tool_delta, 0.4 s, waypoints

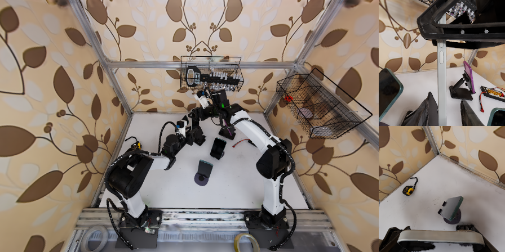R 26 534 535, -74 52 43, 63 30 72, 70. L 19 605 474, 60 1 80, 76 -29 -58, 36. Camera 798, 0 77 64, 100 0 0

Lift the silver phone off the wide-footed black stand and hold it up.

R500500500500500500485 L501495500501501500486
